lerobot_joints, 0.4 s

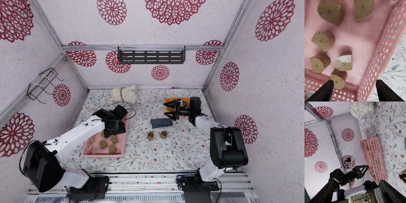R joints 1 98 54 17 -71 78, 384 -136 197, 27 95 -16, -26 -9 -96, 71. L joints -31 89 69 -65 -11 -50, 263 184 121, 19 12 -97, 32 -94 -5, 66. Camera -52 -41 799, 64 -1 -77, -1 -100 0
{"right_j1.pos": 0.9, "right_j2.pos": 98.0, "right_j3.pos": 53.9, "right_j4.pos": 16.5, "right_j5.pos": -70.9, "right_j6.pos": 78.1, "right_grip.pos": 82, "left_j1.pos": -31.1, "left_j2.pos": 89.2, "left_j3.pos": 69.0, "left_j4.pos": -64.8, "left_j5.pos": -10.9, "left_j6.pos": -49.8, "left_grip.pos": 76}

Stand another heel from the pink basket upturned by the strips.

{"right_j1.pos": 0.9, "right_j2.pos": 98.0, "right_j3.pos": 53.9, "right_j4.pos": 16.5, "right_j5.pos": -70.9, "right_j6.pos": 78.1, "right_grip.pos": 82, "left_j1.pos": -22.6, "left_j2.pos": 87.1, "left_j3.pos": 63.1, "left_j4.pos": -62.0, "left_j5.pos": -3.8, "left_j6.pos": -43.8, "left_grip.pos": 77}
